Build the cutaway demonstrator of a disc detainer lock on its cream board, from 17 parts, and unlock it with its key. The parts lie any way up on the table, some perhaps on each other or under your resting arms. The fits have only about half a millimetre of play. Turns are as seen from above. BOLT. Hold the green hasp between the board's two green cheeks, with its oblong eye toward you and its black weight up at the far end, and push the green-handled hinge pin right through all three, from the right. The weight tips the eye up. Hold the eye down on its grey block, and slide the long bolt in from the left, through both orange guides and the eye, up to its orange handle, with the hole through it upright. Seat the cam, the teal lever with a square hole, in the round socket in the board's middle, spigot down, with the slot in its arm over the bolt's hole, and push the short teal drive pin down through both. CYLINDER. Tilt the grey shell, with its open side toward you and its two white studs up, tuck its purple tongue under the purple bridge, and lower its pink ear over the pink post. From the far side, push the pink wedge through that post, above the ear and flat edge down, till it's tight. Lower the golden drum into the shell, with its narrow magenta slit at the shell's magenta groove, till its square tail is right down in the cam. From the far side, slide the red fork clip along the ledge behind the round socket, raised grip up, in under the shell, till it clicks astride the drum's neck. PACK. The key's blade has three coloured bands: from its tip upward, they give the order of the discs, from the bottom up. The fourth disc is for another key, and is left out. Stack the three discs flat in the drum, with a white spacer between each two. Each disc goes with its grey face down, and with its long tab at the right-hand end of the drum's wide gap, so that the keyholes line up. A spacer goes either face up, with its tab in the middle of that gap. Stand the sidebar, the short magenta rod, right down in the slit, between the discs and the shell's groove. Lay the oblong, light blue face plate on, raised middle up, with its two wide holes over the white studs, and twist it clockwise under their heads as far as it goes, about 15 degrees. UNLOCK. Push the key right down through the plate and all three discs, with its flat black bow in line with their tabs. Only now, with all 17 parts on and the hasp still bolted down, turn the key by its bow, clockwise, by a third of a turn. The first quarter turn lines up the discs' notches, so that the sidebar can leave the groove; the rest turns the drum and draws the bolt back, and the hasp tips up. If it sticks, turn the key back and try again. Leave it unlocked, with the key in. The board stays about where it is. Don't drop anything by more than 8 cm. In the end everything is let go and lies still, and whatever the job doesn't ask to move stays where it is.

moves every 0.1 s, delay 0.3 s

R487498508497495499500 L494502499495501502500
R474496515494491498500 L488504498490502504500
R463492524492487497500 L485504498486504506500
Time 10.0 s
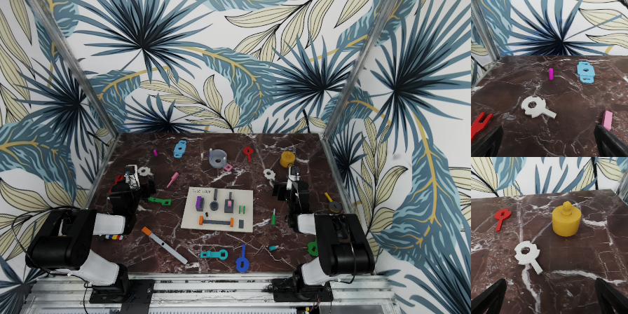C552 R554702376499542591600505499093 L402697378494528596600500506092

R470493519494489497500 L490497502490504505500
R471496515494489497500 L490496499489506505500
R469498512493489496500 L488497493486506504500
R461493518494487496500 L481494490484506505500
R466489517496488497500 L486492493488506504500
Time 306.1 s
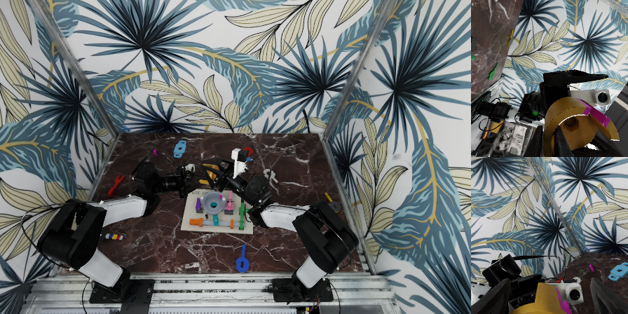C552 R476651361420474554537550578084 L476665353599499512494410543011

R513530467497488491500 L502485522509490509490
R513537465495489490500 L505498528510489512490
R514540463494490490500 L507503531509489513490
R499545465491490488500 L506505531510489513490
R483551468488490485500 L505509530509489514490
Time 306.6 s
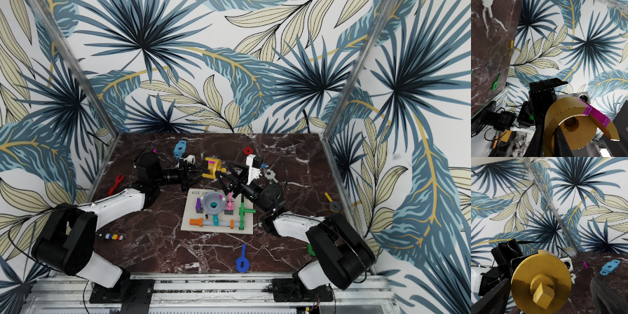C552 R489653356421474556539550578084 L478660358599505516500405532011

R473561470484491481500 L504510529509490515490
R476558475486492482500 L502506523506492512490
R481560473487493480500 L500505521506492512490
R483562470488493479500 L500506519506493512490
R480565462487491477500 L501506520508494513490
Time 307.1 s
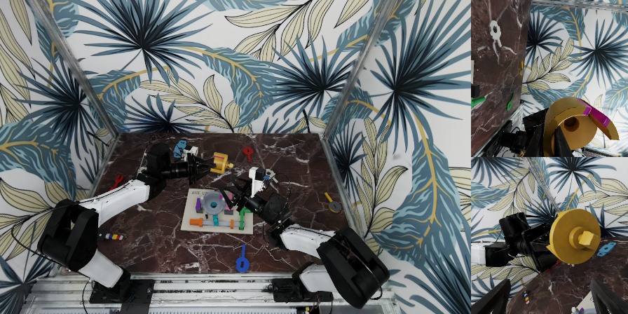C552 R490660347419483556541553574084 L483661366596516524512402517011

R483559466489491479500 L500505518506494512490
R487561464490492478500 L499505517506495512490
R490563461491491477500 L499505515507495513490
R490566455491490475500 L499505515508496515490
R493558462492490477500 L498504513506496513490
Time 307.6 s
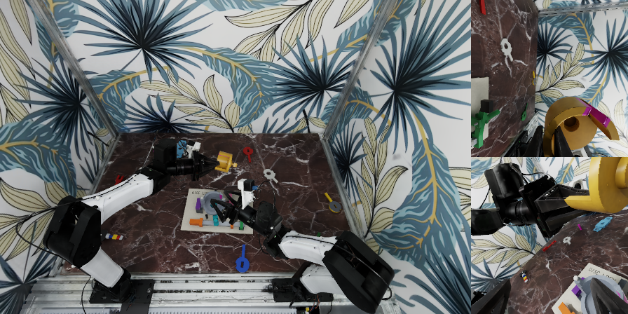C552 R484672340418500557548555569084 L485664369592526528525403508011

R495554458494488478500 L497505513507497514490
R496552453495486479500 L496507512508497516490
R495550450495484481500 L496507512508498516490
R497543462496486484500 L496507510509499519490
R501536475496489486500 L494508509510501522490
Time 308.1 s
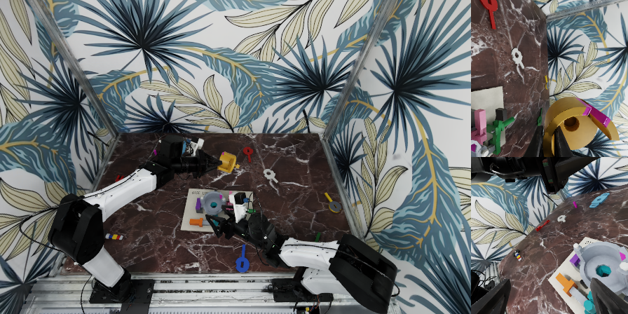C552 R481683329418517554554551567084 L487666372588536530539408497011

R502531480497490488500 L493510507511502524490
R501529480497490489500 L491511504511504525490
R500527480497489490500 L488514502510505526490
R499526479497489491500 L487514500509506527490
R499523480497489492500 L485512498509507527490
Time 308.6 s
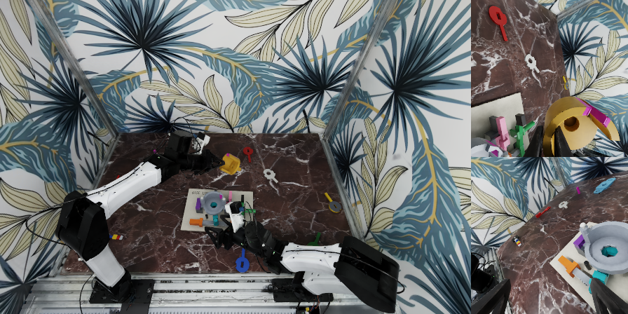C552 R480688324417524551556548568084 L489668373581550531557420481011

R498517483497491495500 L484511496509508527490
R497509489498493497500 L481510494508509527490
R497504493499495499500 L480510494507510527490
R498501496499497500500 L478509492506511527490
R498500499 L477509490506512526490
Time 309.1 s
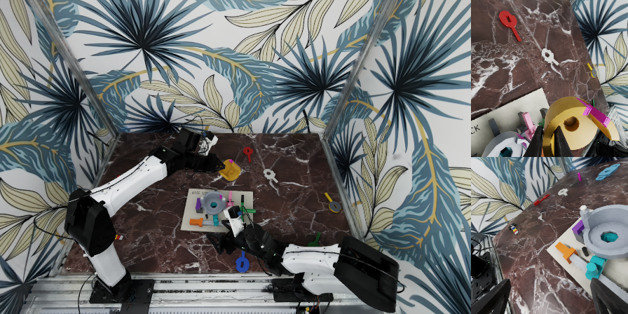C552 R481694320417531546556545570084 L489671371568567529572442462011

L475507488505513526490
L474506487504514526490
R500498502 L473504488504514525490
R500497502 L472504487503514525490
R500497502 L471505486503515525490
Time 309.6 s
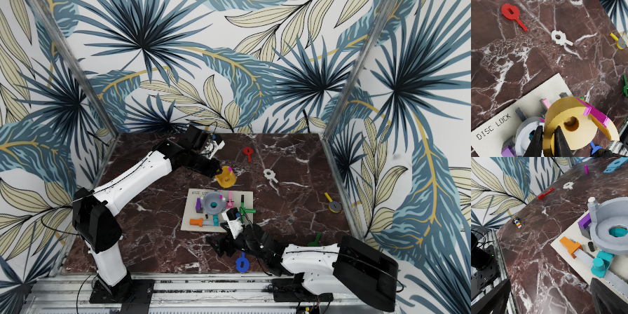C552 R481695318415533542553545572084 L486672367554580525575468442011

R500497502 L471504486503515526490
R500497502 L473504487503515525490
R500497502 L474503489504514523490
R500497501 L476511490502511519490
R500497501 L477517492500507516490
